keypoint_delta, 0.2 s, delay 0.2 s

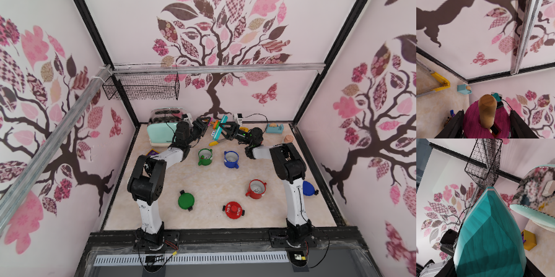R 61 645 623, -92 -25 29, -12 91 41, 58. L -10 627 644, 65 2 76, 21 -97 -15, 49. Camera 879, -1 76 65, 100 1 0

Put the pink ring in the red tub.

R500500500496537518505462484 L485495507492543506510461493
